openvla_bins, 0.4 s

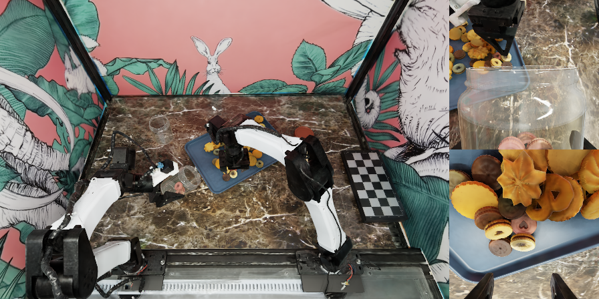R 33 75 917, 2 56 83, 100 -8 3, 53. L -153 115 817, 83 11 55, 26 79 -55, 82. Camera 871, -2 -55 -83

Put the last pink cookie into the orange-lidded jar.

128 120 141 128 128 128 131 128 128 128 128 129 128 113
